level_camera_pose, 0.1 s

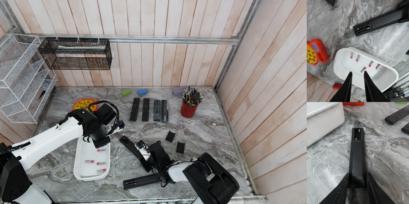R -29 861 351, -56 65 51, 67 0 74, 40. L -212 742 378, -1 98 22, 50 19 -85, 27. Camera 879, 3 77 64, 100 -3 0
R493715338444565551567500574040 L447685345499598522550519415027

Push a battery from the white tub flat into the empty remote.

R492714338443564551566500575028 L443685334499600510536509407027
